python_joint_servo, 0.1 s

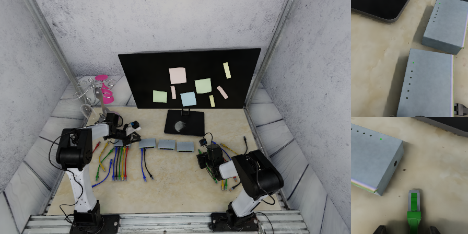R joints 16 94 21 30 -4 -3, 331 -197 14, 69 27 -67, 36 -93 -1, 35. L joints -2 119 75 -26 49 62, 429 168 56, 21 -75 -63, -96 -28 1, 14. Camera -146 -47 877, 67 -1 -74, -1 -100 -1
right.servo_j([0.282, 1.632, 0.368, 0.518, -0.071, -0.054])
right.gripper.move(0.035)
left.servo_j([-0.037, 2.082, 1.312, -0.446, 0.847, 1.086])
left.gripper.move(0.014)

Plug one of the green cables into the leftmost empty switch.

right.servo_j([0.284, 1.635, 0.368, 0.512, -0.057, -0.050])
right.gripper.move(0.036)
